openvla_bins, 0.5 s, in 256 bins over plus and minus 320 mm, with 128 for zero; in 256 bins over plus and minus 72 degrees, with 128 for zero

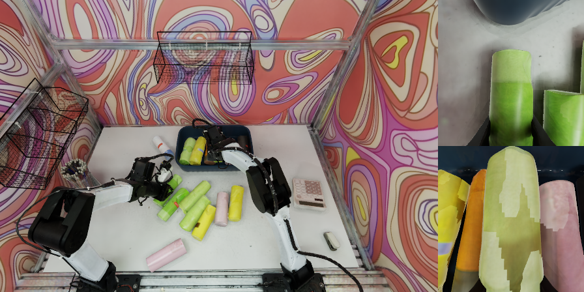R -1 37 1046, -2 9 100, 100 -1 2, 37. L -217 184 960, 37 20 91, 86 29 -42, 34. Camera 885, 0 -63 -77

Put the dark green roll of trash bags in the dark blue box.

131 120 111 124 131 128 150 121 123 111 121 123 127 0
